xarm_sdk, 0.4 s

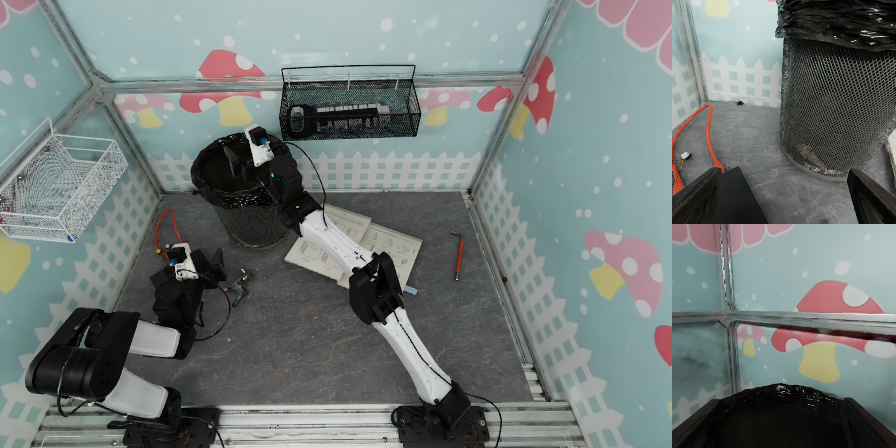R 560 161 363, 75 62 24, 63 -77 1, 83. L 374 290 143, 100 2 -7, 3 -99 10, 93. Camera -115 -62 882, 63 -1 -78, -1 -100 0
right.set_servo_cartesian([560.4, 161.0, 362.8, 1.4, -76.1, -142.0])
right.set_gripper_position(757)
left.set_servo_cartesian([374.2, 290.2, 143.4, 124.3, -83.2, 57.3])
left.set_gripper_position(849)

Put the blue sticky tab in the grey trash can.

right.set_servo_cartesian([558.8, 146.9, 366.3, -8.0, -76.2, -134.3])
right.set_gripper_position(750)
left.set_servo_cartesian([374.0, 289.9, 143.5, 123.9, -83.1, 57.7])
left.set_gripper_position(850)
